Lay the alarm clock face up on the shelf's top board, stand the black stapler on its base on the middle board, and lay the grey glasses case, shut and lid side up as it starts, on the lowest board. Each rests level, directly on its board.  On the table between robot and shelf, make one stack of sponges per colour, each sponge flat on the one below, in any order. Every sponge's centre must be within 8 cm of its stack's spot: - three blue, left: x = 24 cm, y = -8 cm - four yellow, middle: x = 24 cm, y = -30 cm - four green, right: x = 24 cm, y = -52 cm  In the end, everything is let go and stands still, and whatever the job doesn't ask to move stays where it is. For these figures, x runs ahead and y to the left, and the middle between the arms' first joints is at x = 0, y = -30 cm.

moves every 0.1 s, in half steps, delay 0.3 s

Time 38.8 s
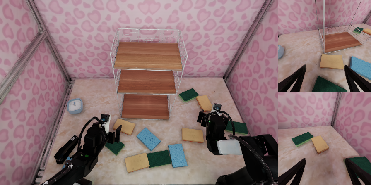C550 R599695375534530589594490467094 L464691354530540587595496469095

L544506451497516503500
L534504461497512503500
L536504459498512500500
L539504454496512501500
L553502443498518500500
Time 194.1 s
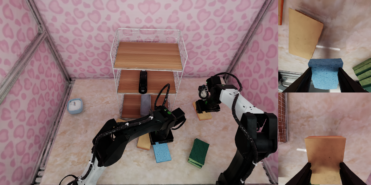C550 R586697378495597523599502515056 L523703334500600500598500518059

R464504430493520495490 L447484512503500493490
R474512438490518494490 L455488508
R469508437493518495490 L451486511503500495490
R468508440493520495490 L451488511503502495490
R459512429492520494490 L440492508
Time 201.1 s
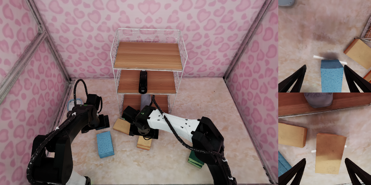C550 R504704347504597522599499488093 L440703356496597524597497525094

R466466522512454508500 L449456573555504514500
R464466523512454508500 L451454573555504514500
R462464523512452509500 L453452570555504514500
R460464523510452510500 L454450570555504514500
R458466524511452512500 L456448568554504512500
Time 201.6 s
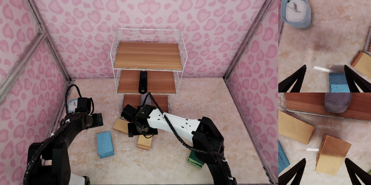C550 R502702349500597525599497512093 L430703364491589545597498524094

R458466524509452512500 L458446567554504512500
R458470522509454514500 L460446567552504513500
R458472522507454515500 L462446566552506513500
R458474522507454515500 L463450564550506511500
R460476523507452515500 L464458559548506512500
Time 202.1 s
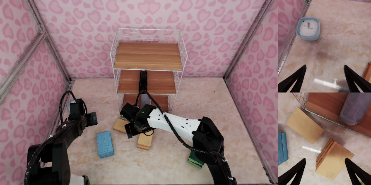C550 R497701351493596528593496538093 L421703370485577562597499524094

R461480525507452515500 L467460555545506510500
R458484524507452515500 L469458554545506510500
R460490522507452515500 L469454554545504510500
R459496520506452515500 L469452552544504513500
R461504519506454515500 L470454550544504513500
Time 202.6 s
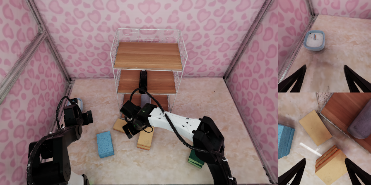C550 R493700354483595528580497560093 L414702376483563576597499523094

R465512518503456514500 L470454546542506513500
R468520513503456512500 L471456544542506511500
R472526511502458510500 L471454542542506511500
R475526508500458508500 L474454541540504511500
R475526508500460510500 L476454538540504511500
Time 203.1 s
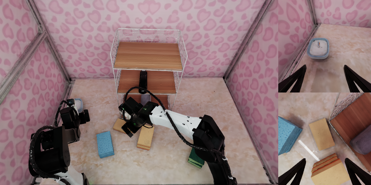C550 R488699357472592526563497577093 L407703381481551584597499523094

R477524507500464510500 L478456538538504512500
R477520507500466510500 L476456536537504510500
R481518504498472511500 L477460532533504509500
R482516504498478509500 L480458531531504509500
R484514504498482509500 L484454530529504510500
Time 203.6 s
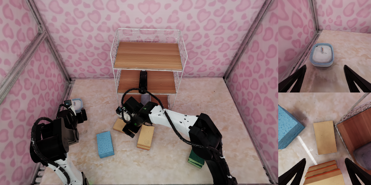C550 R486703359466592521547497588093 L402705386480539590598499522094

R486508503498486509500 L488450529527504508500
R486506503496488509500 L490454527522504507500
R489506505496492509500 L489460525520502508500
R489506505496492509500 L489468523518502506500
R489504505496494509500 L490472521515502505500
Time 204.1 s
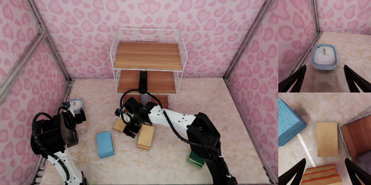C550 R485706359464592518538497592093 L399706387480534592598498521094

R487502505496494509500 L490466519515502505500
R487502505498494509500 L492460520516502507500
R487502505498494509500 L494458520516502507500
R489500507498494509500 L494460520516502507500
R493496504499496506500 L494460520516502507500
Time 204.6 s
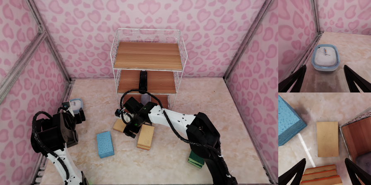C550 R485707359464592517537497593093 L398708388481533592598498521094

R494496501 L495464515513502505500
R496498499 L498476509509500504500
L498490502
L500496500
hold
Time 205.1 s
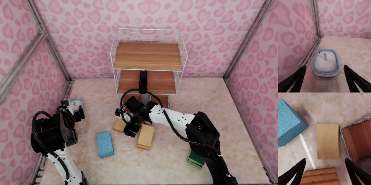C550 R484707360460590515535500594093 L398704390481528594598499520094

hold
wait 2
R499500504500504502500 L500510500502500502500
R496500509501508504500 L500518502504500501500
R494506510501508504500 L500528502
R492514508500508502500 L500534500502502502500
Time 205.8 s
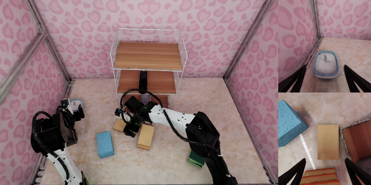C550 R483707360460590515535500594093 L398702390480525595598499520094

R493522506 L500530500
R495526503500504498500 L500530500502502502500
R495524505 L500532502500502498500
R494518508500502498500 L499530504498500498500
R492518510 L497522515
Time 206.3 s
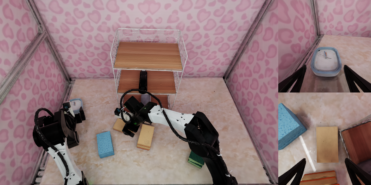C550 R482708361458589516536500593093 L398709390480525595598500520094

R490516510502500498500 L495518524498500498500
R489512513 L495512530
R489510513 L497510531
R489510513 L498516527495500497500
R489512515502498502500 L500522527493500495500
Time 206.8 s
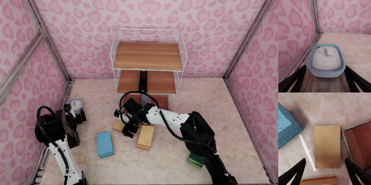C550 R481713361460590515536501593093 L397713393481526595598500520094

R491506512 L502524516491500496500
R491504512 L503524514491500496500
R492504508 L503524514491500496500
R490504509 L504524516493500495500
R493506506 L504522516493500495500
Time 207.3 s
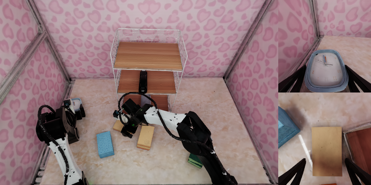C550 R480716363460591515536501593093 L395712398481523595598500520094

R495508505 L503520514493500495500
R497508503502500500500 L503518514495500495500
R498508502 L505516513495500497500
R498508500 L506520507495500495500
R500508502 L507522503493500495500
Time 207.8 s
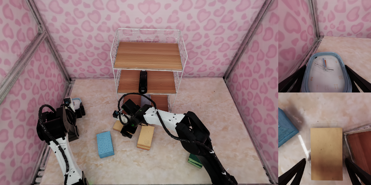C550 R479717363459590515535500594093 L394712402481523595598500520094

R500504502 L506522501493500495500
R501504504 L506522501493500495500
R501502504 L506520501493500495500
L508520500493500495500
L506518499495500495500
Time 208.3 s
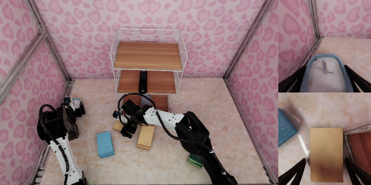C550 R479718363460590515535500594093 L394711403481523595598500520094

L504514499
L502508500
hold
L502496502
L502496502
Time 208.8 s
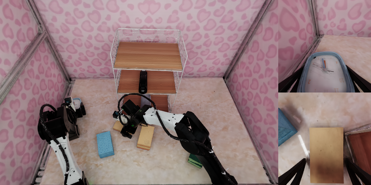C550 R479719363460590515535500594093 L394714403481526595598500520094

L502496502
L500494502
L500496500
L500496500
L500496500
L500496500
L500496500
L500496500
L500496500
L500496500
L500496500
L500496500
hold
R500500500500500500460 L500496500500500502460
R500500500500500500460 L500496500500500502460
R500500500500500500460 L500496500500500502460
R500500498500500500460 L500496500500500502460
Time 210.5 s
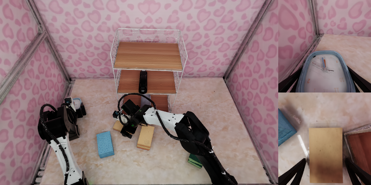C550 R479718364460590516535499594084 L394715403481526595598499520092

R500500500500500500460 L500496500500500502460
R500500500498500500460 L500496500500500502460
L502490498498500500490
L501486496496500499490
R501502496 L508470490493500497490
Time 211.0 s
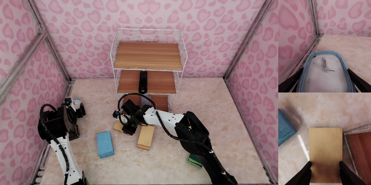C550 R479718364460590516535499594056 L394715403481526595598499520088

R501502496 L515454484491500496490
R501504496 L529434475491500498490
R501502496 L538422471493500497490
R501502496 L535436472494500499490
R503504495 L536444467493498497490
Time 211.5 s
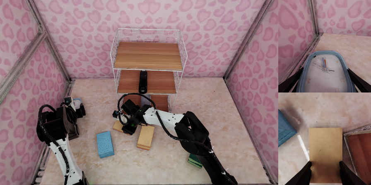C550 R479718364460590516535499594056 L396712401482530594598498520088

R503504493 L536452461491498498490
R505506493497500497490 L543452453489498496490
R506500492 L545438455491498498490
R508494492 L545434457493498497490
R509486494 L545440455491498498490
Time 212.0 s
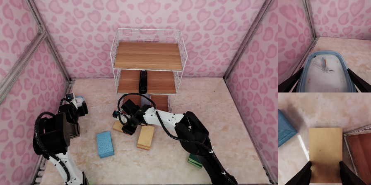C550 R478718364460590516535500594056 L405699395485533593599499517088

R507486496 L527470465491496496490
R505476497500504498490 L524474464489494496490
R502464498500506500490 L527474459489494496490
R502454498502508502490 L540456452489496498490
R500456500503508503490 L529458465496496499490
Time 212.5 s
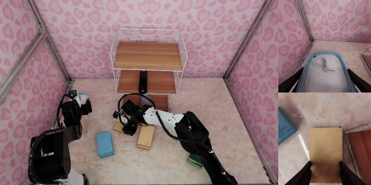C550 R480719363461591514535500594056 L415685389488532594599499513088

R502450498505512503490 L525456468496496499490
R501442494505514505490 L525462466494494499490
R500434492507518505490 L534448461494494499490
R500434492507514505490 L528444471
R503436487507516503490 L525434474502494500490
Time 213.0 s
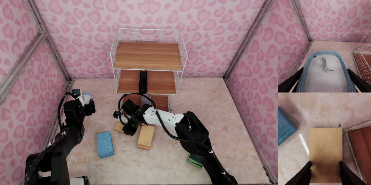C550 R480718362463592513538502592056 L423677383489535593599500511088

R507444484506518501490 L523432474500492500490
R511446483504520501490 L530422469502492500490
R511450485504518501490 L523428476504494499490
R511446485506520501490 L521428475504494501490
R511444485507522503490 L522434472502492502490
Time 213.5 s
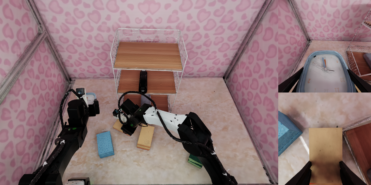C550 R480713361463591516545502589056 L432668377491537593600501509088

R512442481506524501490 L531424466502494502490
R511446485507520503490 L520432473504494499490
R511446487507522503490 L515428474504492499490
R515448486507524503490 L518432471502492500490
R515448486506526501490 L528426469502492500490
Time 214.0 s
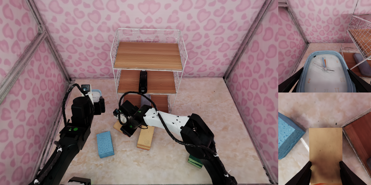C550 R480710358465592519553502585056 L442656372494535594600502506088

R515444484507526503490 L533416466506494499490
R517444484507528503490 L529412465506492499490
R517444486507528503490 L523420466504492499490
R520446487509528502490 L523422468504492499490
R522450487509528502490 L526424469502492500490
